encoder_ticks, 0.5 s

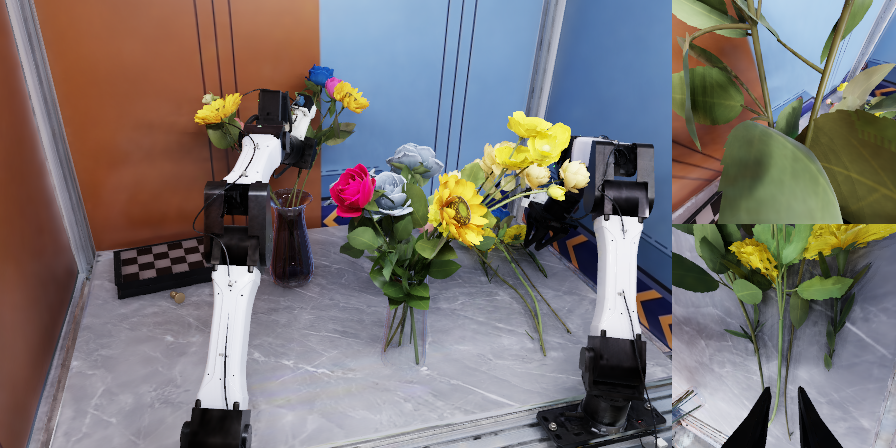R joints -23 129 113 -74 -20 -18, 426 -430 87, 15 31 -94, -8 -94 -33, 29. L joints -18 137 140 -31 18 13, 615 57 280, 73 -54 -42, -62 -78 -7, 29. Camera -512 271 721, 85 -21 -48, -24 -97 0
1782,3519,3336,1202,1822,1841,29,1845,3602,3646,1699,2253,2192,29

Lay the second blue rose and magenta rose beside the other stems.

1782,3520,3335,1202,1824,1840,30,1845,3600,3651,1690,2257,2193,30
